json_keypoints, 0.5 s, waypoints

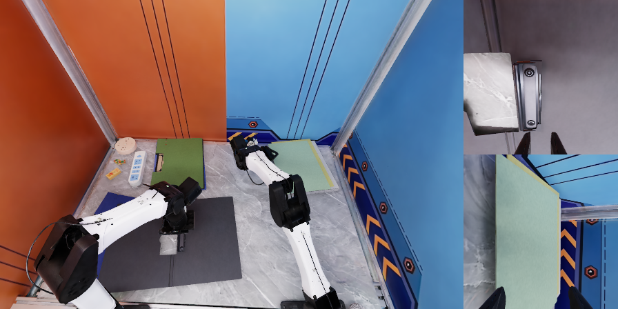R 556 -240 102, 48 -76 -44, 6 -47 88, 52. L 246 120 70, 0 0 -100, 9 -100 0, 17. Camera -56 -40 835, 65 -2 -76, -2 -100 1
{"right": {"points": [497.5, -149.2, 154.9, 553.3, -223.3, 70.6, 557.7, -257.1, 134.0]}, "left": {"points": [246.0, 120.5, 190.0, 247.6, 102.1, 70.0, 244.3, 138.8, 70.0]}}

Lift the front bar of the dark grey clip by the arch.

{"right": {"points": [499.3, -154.4, 88.5, 554.1, -229.7, 4.7, 558.5, -262.9, 67.9]}, "left": {"points": [245.1, 119.9, 148.5, 245.9, 102.1, 28.5, 242.6, 138.2, 28.6]}}
